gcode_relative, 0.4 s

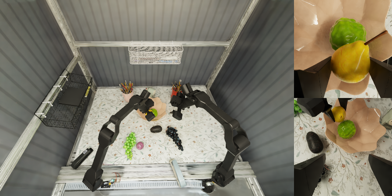R 394 -120 205, 26 50 -82, 94 -31 11, 67. L 437 45 93, 20 -33 -92, -86 -51 -1, 47. Camera -69 56 898, 63 -1 -78, -3 -100 -1

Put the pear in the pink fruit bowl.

T1 G91 G1 X0.3 Y-0.3 Z0.3 A0.0 B0.0 C0.0 S67.9
T2 G91 G1 X3.7 Y-0.7 Z-2.4 A-0.6 B0.1 C2.6 S28.2
